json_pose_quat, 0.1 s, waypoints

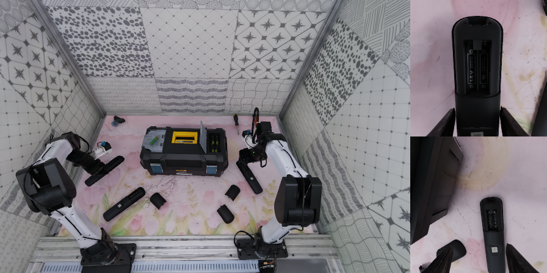R 356 -282 125, 25 21 -95, 28 -95 -13, 61. L 345 406 71, 7 -31 -95, -62 -76 20, 49. Camera -86 -51 896, 60 -4 -80, -3 -100 2
{"right": {"position": [0.356, -0.282, 0.125], "rotation": [0.087, -0.977, -0.133, -0.140], "gripper": 0.061}, "left": {"position": [0.345, 0.406, 0.071], "rotation": [0.135, 0.934, -0.319, 0.085], "gripper": 0.049}}

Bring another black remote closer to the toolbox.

{"right": {"position": [0.370, -0.264, 0.169], "rotation": [0.081, -0.978, -0.134, -0.141], "gripper": 0.062}, "left": {"position": [0.301, 0.400, 0.098], "rotation": [0.135, 0.930, -0.324, 0.114], "gripper": 0.030}}
